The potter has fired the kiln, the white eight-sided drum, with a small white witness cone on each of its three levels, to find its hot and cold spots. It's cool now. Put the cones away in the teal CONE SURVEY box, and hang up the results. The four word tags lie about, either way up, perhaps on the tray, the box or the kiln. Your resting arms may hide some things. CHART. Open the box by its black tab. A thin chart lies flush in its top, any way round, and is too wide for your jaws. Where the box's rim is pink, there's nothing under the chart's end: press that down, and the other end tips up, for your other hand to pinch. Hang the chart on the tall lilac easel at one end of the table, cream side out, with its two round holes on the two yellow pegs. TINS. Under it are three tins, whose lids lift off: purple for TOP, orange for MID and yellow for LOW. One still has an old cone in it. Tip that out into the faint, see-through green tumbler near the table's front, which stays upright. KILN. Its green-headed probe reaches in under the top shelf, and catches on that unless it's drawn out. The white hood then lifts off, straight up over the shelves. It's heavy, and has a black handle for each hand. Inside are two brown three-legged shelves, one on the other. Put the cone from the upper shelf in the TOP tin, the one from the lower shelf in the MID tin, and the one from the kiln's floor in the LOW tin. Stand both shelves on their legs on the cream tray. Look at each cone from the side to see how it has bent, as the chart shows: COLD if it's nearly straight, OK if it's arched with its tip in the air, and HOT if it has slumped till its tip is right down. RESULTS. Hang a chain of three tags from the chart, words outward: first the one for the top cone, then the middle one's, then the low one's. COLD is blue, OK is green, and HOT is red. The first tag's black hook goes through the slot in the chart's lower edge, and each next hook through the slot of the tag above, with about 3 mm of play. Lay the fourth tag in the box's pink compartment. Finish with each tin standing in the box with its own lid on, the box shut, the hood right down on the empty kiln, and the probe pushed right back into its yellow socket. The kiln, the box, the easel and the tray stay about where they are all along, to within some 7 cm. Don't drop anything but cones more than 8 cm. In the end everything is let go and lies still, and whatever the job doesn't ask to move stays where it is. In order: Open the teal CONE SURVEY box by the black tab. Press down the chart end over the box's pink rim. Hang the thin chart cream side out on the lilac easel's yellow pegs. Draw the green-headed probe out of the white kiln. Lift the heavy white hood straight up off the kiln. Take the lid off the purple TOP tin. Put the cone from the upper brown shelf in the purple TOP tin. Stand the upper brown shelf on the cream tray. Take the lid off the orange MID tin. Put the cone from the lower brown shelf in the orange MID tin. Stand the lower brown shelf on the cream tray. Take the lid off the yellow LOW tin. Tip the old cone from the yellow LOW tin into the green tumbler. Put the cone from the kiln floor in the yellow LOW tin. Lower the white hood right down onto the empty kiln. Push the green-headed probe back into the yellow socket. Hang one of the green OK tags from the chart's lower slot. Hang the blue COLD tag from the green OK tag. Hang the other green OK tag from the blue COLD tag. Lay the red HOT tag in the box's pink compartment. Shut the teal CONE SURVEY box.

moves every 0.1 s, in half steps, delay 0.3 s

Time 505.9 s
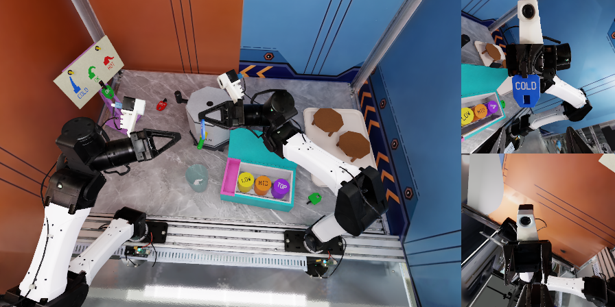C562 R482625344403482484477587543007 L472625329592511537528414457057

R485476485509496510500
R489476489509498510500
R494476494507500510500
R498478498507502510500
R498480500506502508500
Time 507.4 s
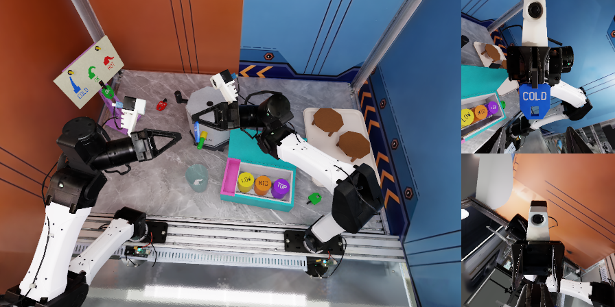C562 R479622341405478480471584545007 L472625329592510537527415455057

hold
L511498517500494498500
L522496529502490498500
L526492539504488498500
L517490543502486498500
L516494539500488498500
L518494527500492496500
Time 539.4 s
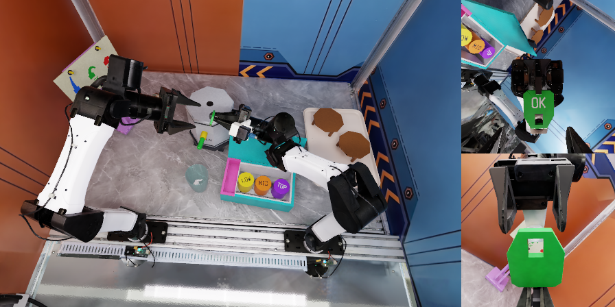C562 R489641357404477517528429565006 L481632350587547514528428564057

hold
L516500507504494498500
L531498514506488496500
L531500516506488496500
L527504512504490496500
L521504511504492496500
L520508507502496496500
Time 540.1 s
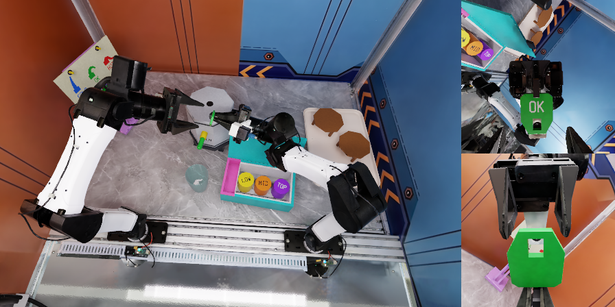C562 R489642357404477517528429565006 L484633350587547516528428564057

L518508501
L514506501
L514508501500498498500
L514506499
L514506499
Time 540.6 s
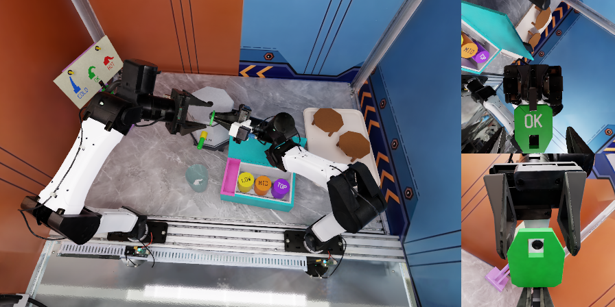C562 R489642357404477517528429565006 L488635351586547518526428564057

L512508501
L506508502
L504504502
hold
hold
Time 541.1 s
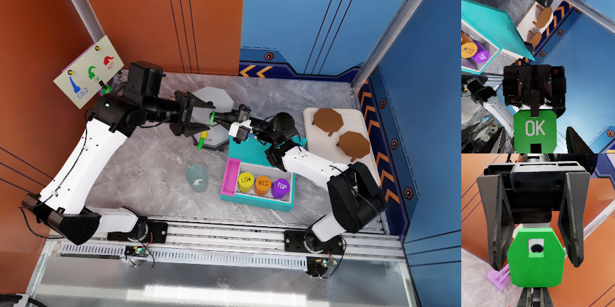C562 R489642357404477517528430565006 L490636351586548517527428564057

hold
hold
L500496498
L500494498
L500496498500502500495
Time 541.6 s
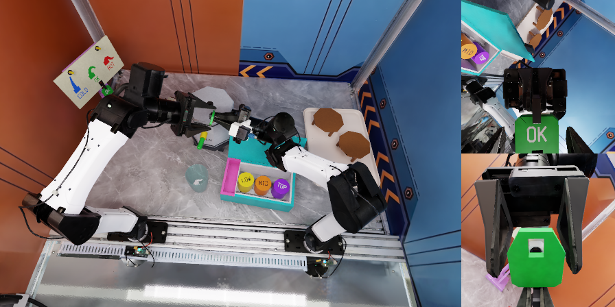C562 R489642357404477517528430565006 L491637351586547518526428565057

L500500500500502500495
L500502500498502500492
L500502500498502500492
L500502500498502500492
L500502500498502500492
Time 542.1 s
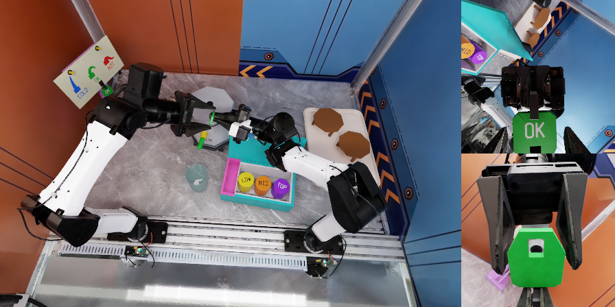C562 R489642357404477517528430565006 L490636351587546519525427564051

L500502498498502500492
L502502498498502500492
L502502498498502500492
L502502498500502500492
L502502498500502500495
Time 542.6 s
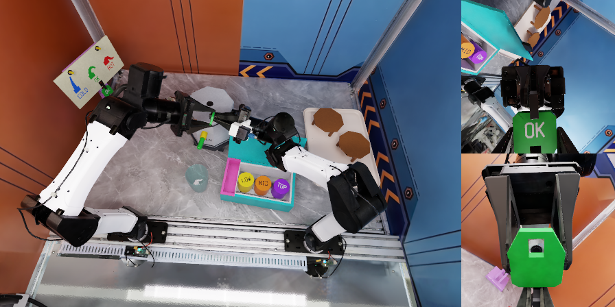C562 R489642357404477517528430565006 L491636351587546518525427564038

L502502500500502500506
hold
hold
hold
hold
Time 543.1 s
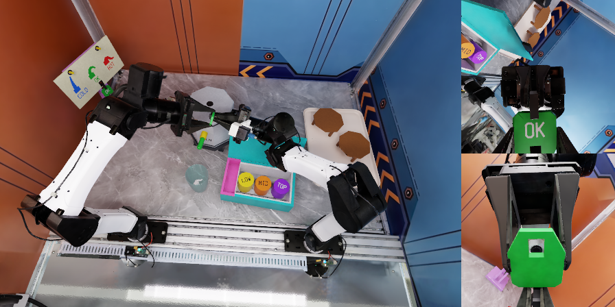C562 R489642357404477517528430565006 L491636351587546518525427564038

hold
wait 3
R502498498500500500520
R502498498500500500520
R502498498500500500513
L498496500
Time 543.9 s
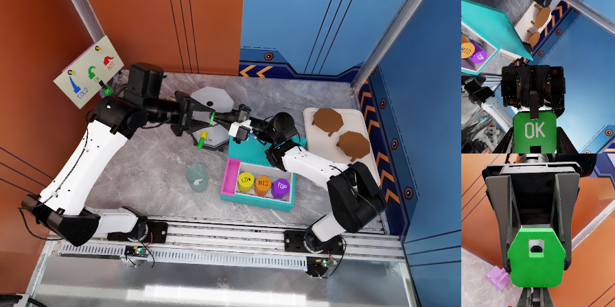C562 R489642358404478517528429565019 L491637351587546517526427564038

L498496500
L498496500
L498496498
L498496500
L498496500
L498496500
L498496500
L498496500
L498496500
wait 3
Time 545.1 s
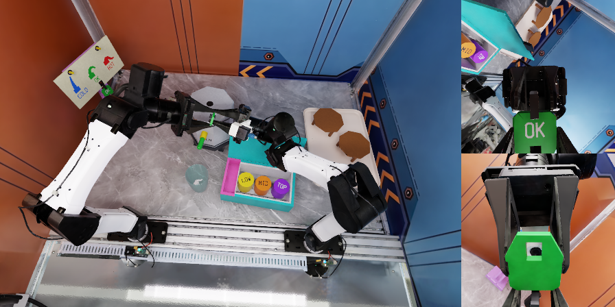C562 R489642357404477517528429565025 L491637351587546517526428564038

hold
R526510496498500500500 L476500495502498508500
R554516491496500500500 L453502491503496514500
R566522494486510499500 L434508500512488525500
R566518502480518499500 L426516510520482533500
R556518507472526500500 L427532520524478539500
R555528519462534498500 L428544528525476543500
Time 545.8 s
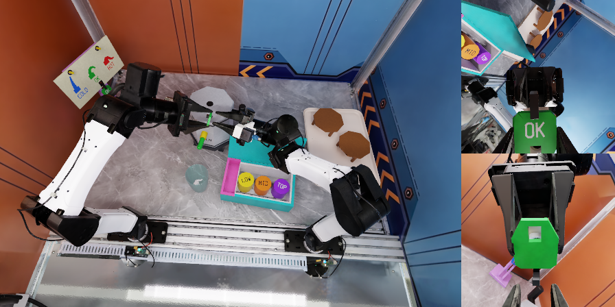C562 R496644356404479521530432567025 L485636351583551523527427563038

R560536529454540497540 L428554538523476547500
R562540534450542497540 L428568542519476549500
R566540536450544497524 L429582548517474551500
R566544538448544497500 L427588552517474551500
R548544533460534496500 L446562541514482539500
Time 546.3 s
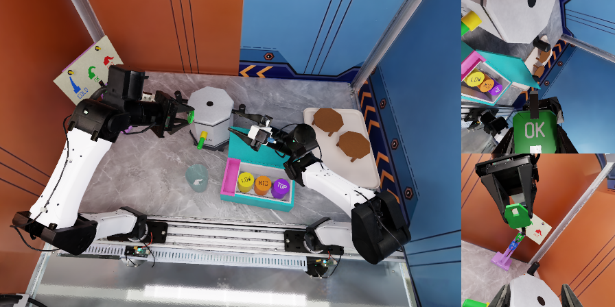C562 R506644355409483539541444572064 L473639355567561542534424556038

R550544531460534496500 L447552545518482537500
R554546529458536497500 L445550551520482539500
R546540525466530496500 L454546543516484533500
R551532521466532498500 L449548547516482537500
R555532523464536500500 L443550551518482539500
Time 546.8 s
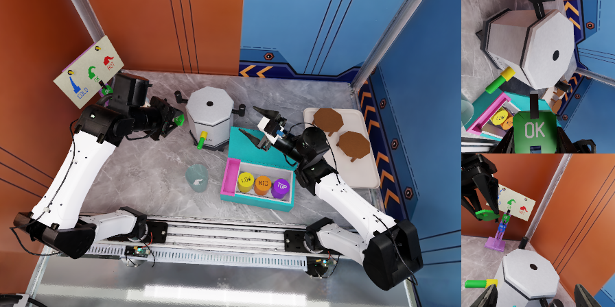C562 R516647359420495560557460572068 L463652361545572553545430556038

R547524519470530500500 L452544543516486533500
R551514517470534502500 L449546545516484537500
R557510517468536502500 L441544552520480541500
R547500515476530501500 L450538543516484535500
R553498513476534501500 L447542545516482539500
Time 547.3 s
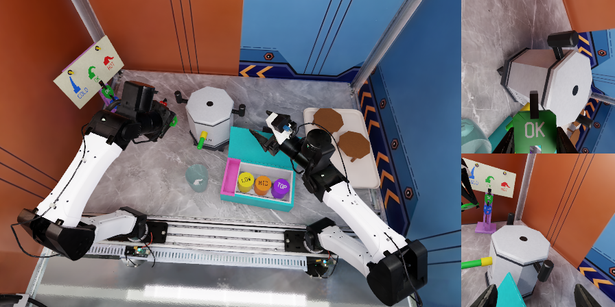C562 R525652360432508573569473567068 L455661367525575562553436556038

R557504511472536502500 L441542552519480543500
R547502511478530501500 L452540543514484535500
R553500507476532501500 L447544545514482539500
R558504505472536502500 L441544552517480545500
R566502502468542502500 L429554556517476551500
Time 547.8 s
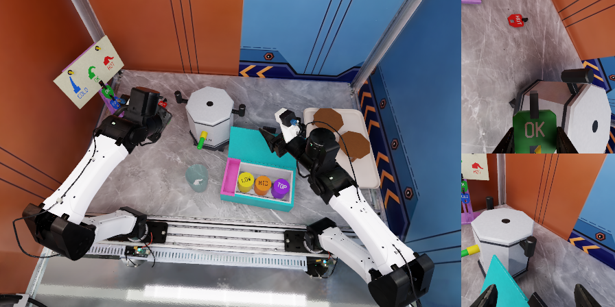C562 R535654360449523583582485555068 L446669374502571570560443556038

R572504498468546502500 L421558559517474555500
R572510494466548502500 L419552559517472557500
R574516492464548502500 L419542557519472557500
R571516488464548502500 L421536555519470557500
R571516488464548500500 L419532551519470557500
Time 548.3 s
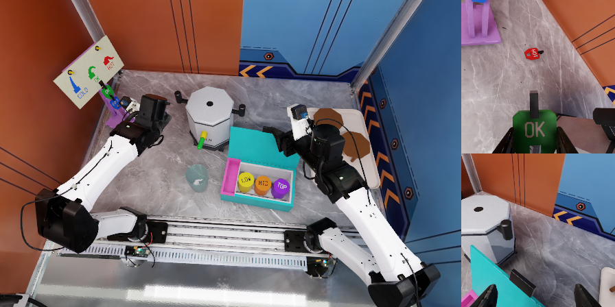C562 R545655359467537587592494538068 L437679382478564574566454560038

R569522486464548500500 L419530545517468555500
R569524484464548500500 L418528541515468555500
R567524480464548498500 L420526537515468555500
R565522478464548498500 L422524533513466555500
R559514484470544498500 L423524527511464555500
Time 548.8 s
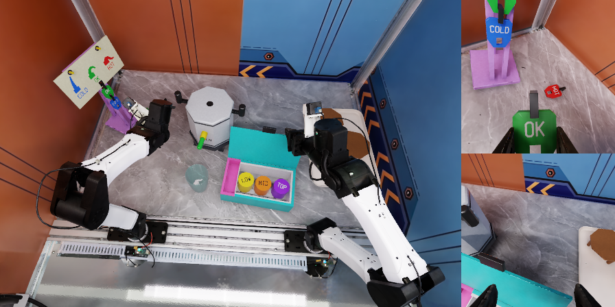C562 R558658356492557582600501509068 L423689393447544573568470567038

R553510489474540498500 L429518522509464552500
R538506494482528497500 L444508509506472540500
R524502499490518497500 L452506503504472534500
R514500501496510498500 L456506501502472532500
R510496505498506498500 L458518500498472530500
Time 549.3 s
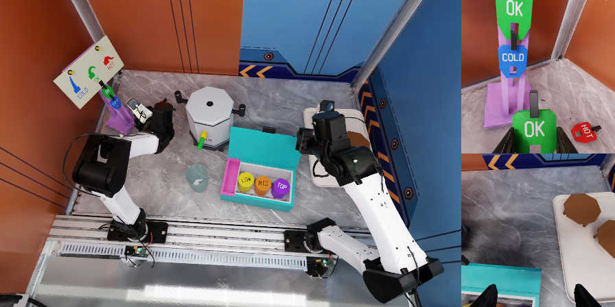C562 R566660353509570571599501486068 L413695400427523565563485576038

R508494508 L468514498495478522500
R506492508 L474502500497480518500
R504494508 L478498501499482514500
R502496506 L478510503497482514500
L476522501493484514500
